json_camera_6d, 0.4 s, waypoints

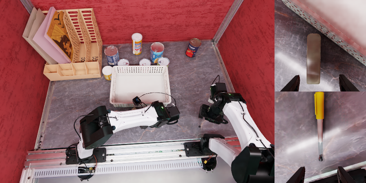R 357 142 807, 2 46 89, 94 31 -17, 46. L 31 128 808, -27 4 96, 79 -57 25, 60. Camera 853, -1 -46 -89
{"right": {"position": [0.357, 0.142, 0.807], "rotation": [0.350, -0.836, 0.421, 0.936, 0.305, -0.173], "gripper": 0.046}, "left": {"position": [0.031, 0.128, 0.808], "rotation": [-0.556, -0.823, -0.118, 0.787, -0.566, 0.246], "gripper": 0.060}}

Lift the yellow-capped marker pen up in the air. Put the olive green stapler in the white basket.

{"right": {"position": [0.356, 0.142, 0.801], "rotation": [0.358, -0.825, 0.436, 0.934, 0.314, -0.173], "gripper": 0.045}, "left": {"position": [0.021, 0.125, 0.805], "rotation": [-0.522, -0.838, -0.158, 0.787, -0.545, 0.290], "gripper": 0.059}}
